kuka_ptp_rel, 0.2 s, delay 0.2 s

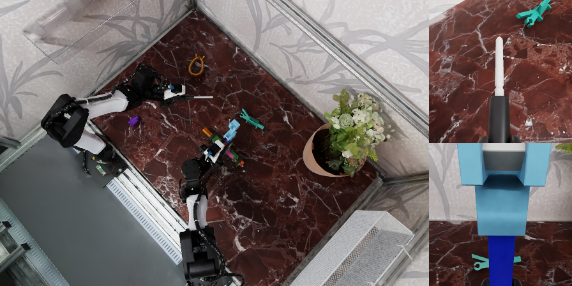R joints 54 103 46 50 53 6, 364 -27 181, 100 2 -7, 2 -100 -1, 14. L joints 5 88 39 9 36 33, 385 236 99, 66 -54 -52, -68 -73 -10, 15. Camera 179 -152 1166, 15 15 -98, 71 -70 0

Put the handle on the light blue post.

R: GRIP(0.0)
L: PTP_REL {A1 -1.25, A2 1.80, A3 9.79, A4 -12.22, A5 3.36, A6 7.36}
L: GRIP(0.0)
